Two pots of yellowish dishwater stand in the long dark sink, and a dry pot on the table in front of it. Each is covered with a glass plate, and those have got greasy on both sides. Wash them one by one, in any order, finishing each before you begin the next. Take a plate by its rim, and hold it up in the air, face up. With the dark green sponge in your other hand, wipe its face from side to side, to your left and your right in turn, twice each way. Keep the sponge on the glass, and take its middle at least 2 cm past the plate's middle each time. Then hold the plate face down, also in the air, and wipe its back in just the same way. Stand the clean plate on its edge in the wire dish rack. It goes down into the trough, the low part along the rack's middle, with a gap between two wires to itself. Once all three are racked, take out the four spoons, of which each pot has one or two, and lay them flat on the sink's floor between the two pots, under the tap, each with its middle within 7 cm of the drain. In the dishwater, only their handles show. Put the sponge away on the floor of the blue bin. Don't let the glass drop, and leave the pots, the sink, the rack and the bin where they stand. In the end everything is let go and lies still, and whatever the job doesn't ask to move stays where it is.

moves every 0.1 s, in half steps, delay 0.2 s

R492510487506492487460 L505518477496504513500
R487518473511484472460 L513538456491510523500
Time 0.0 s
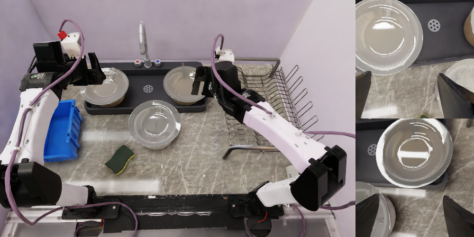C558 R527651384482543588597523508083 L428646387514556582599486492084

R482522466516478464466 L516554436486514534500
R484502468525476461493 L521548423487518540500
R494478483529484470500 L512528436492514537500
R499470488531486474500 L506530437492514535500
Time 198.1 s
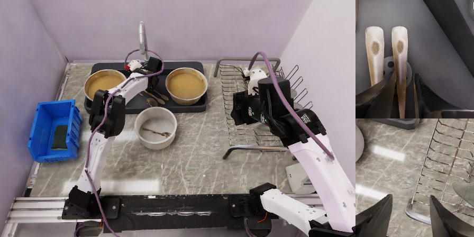C558 R552648352477563574596504527050 L465712430464573559558469575025

L513374456543480491505
L522372451548474478505
L519392459543474475500
L516410454532476478500
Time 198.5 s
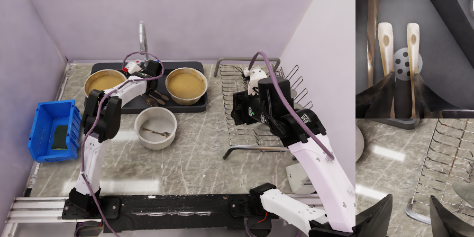C558 R552648352477563574596504527050 L464704423460567562557465575028

L516424448522480483500
L516430432515482488500
L513442438509486491500
L514442432498494498500
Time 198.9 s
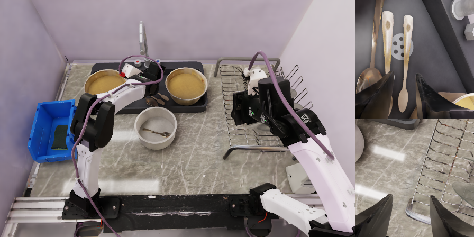C558 R552648352477563574596504527050 L466694415460564566546452575030

L511448426487498506500
L508454420479502513500
L517450411473506513500
L521444409469508512500
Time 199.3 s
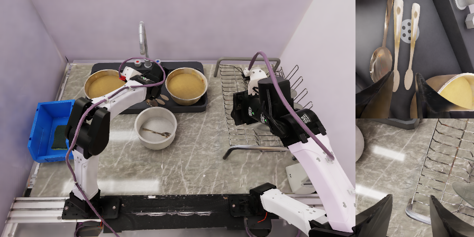C558 R552648352477563574596504527050 L469689405460567562545455577030

L514448420473506509500
L514464414468502504500
L514484404464500502500
L515494407464498500500
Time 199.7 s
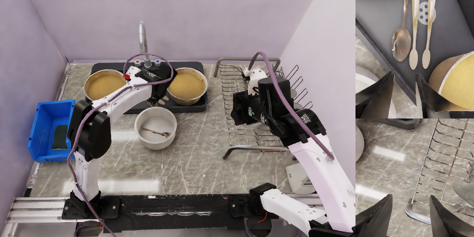C558 R552648352477563574596504527050 L473684394458573554551469580030

L521508407463492496500
L519522411463486494500
L518532417463484492500
L512532436471486495500
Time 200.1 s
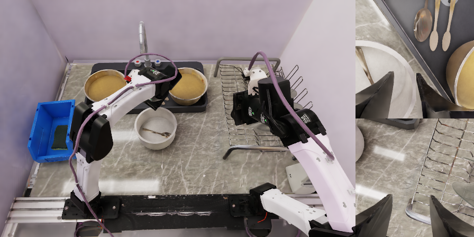C558 R552648352477563574596504527050 L476683382458580543551481584030

L511530444473488497500
L512522452479488496500
L515522456479488496500
L515520460482490498500
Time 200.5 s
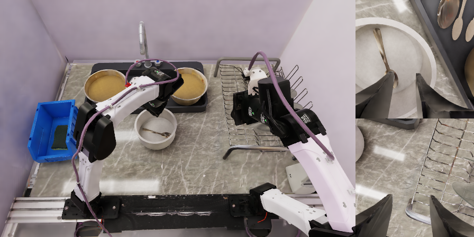C558 R552648352477563574596504527050 L477687374458586530545491589030

L514518464484490498500
L512514466486492500500
L510512469488492499500
L510512471488492499500
